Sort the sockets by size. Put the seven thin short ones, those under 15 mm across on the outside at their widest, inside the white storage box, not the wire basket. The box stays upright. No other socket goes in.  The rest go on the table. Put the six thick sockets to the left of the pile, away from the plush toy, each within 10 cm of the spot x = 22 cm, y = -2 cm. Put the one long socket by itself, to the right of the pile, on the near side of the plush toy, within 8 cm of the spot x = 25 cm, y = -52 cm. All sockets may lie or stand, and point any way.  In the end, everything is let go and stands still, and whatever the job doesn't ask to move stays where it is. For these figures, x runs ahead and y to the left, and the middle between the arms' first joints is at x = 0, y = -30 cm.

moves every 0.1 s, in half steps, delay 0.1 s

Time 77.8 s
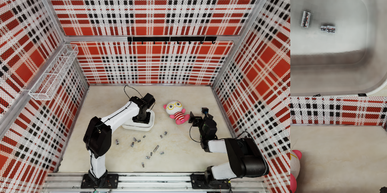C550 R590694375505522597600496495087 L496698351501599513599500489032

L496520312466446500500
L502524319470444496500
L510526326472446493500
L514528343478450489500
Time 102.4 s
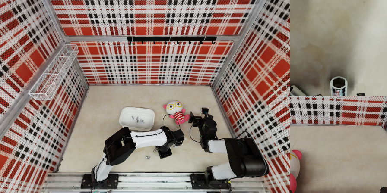C550 R590694375505522597600496495087 L526719315498600500532500405033

L505520504
L506516505
L506512505
L506510505
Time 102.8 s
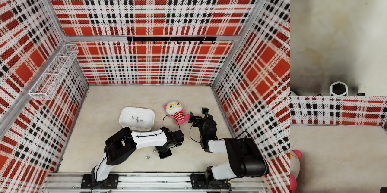C550 R590694375505522597600496495087 L526721315498600500532500405033

L505510504
L505510504
L505508504
L503504503
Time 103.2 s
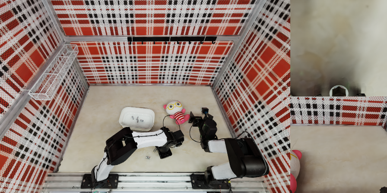C550 R590694375505522597600496495087 L526722315498600500532500405033

hold
hold
hold
hold
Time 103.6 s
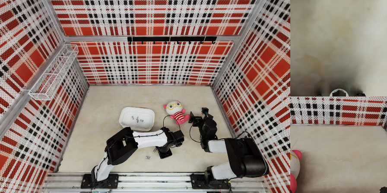C550 R590694375505522597600496495087 L526722316498600500532500405033

L502498501500500500467
L502498501500500500467
L500498500500500500486
L502498501500500500486
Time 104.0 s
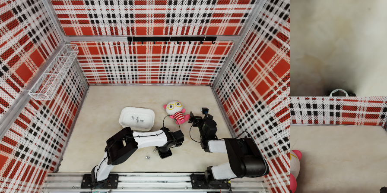C550 R590694375505522597600496495087 L526722316498600500533500405016

L502498501500500500486
L500476500
L500452500
L476442504500498500490
L449440505500494500490
L398438506500484500490
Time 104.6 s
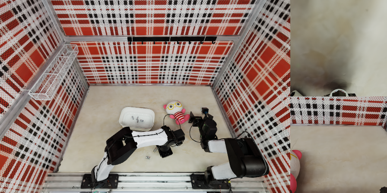C550 R590694375505522597600496495087 L525718317497600499534500406016

L363436508500478500490
L342442508501470498490
L340450510501466498490
L339464509501462498490
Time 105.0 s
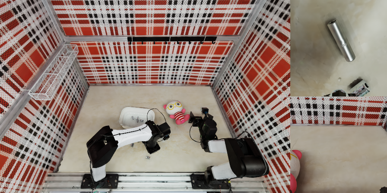C550 R590694375505522597600496495087 L501710319497600499549500413016

L340472507501460498490
L337484505501460498490
L337490505500462500490
L338508503500466500490
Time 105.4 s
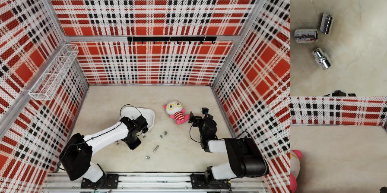C550 R590694375505522597600496495087 L474707323499600499571500429016

L344522502500470500490
L375552497500482500490
L408572501501490498490
L456572505
